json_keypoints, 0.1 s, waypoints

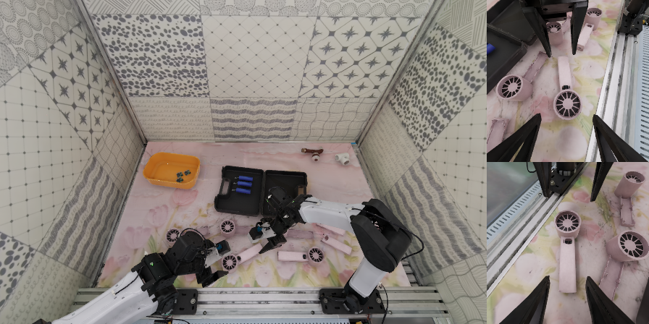R 169 -3 67, -33 62 -71, 88 47 -1, 49. L 103 129 89, 25 -66 -70, -94 -35 0, 77. Camera -120 62 886, 64 -1 -77, -1 -100 1
{"right": {"points": [209.3, -77.1, 152.1, 138.7, -19.0, 67.0, 199.8, 13.4, 66.5]}, "left": {"points": [73.6, 209.2, 173.7, 57.8, 112.7, 88.9, 148.9, 146.2, 89.2]}}

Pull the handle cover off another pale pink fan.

{"right": {"points": [203.3, -67.5, 137.5, 132.6, -9.4, 52.2, 195.2, 23.1, 51.6]}, "left": {"points": [78.1, 197.6, 151.6, 61.2, 101.2, 66.6, 153.4, 135.2, 66.4]}}
